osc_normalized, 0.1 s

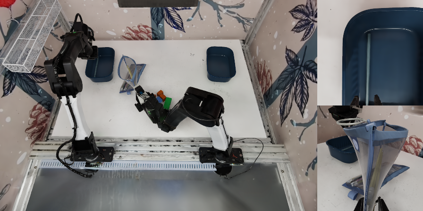R 290 92 122, 84 54 -11, 55 -83 14, 15. L 531 378 114, 40 13 -91, 8 -99 -11, 16. Camera -198 -36 882, 47 3 -88, 1 -100 -2

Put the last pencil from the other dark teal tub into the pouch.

[0.000, 0.000, 0.000, 0.000, 0.000, 0.000, 1.00, 0.000, -0.002, -0.008, 0.005, 0.000, 0.000, 0.64]
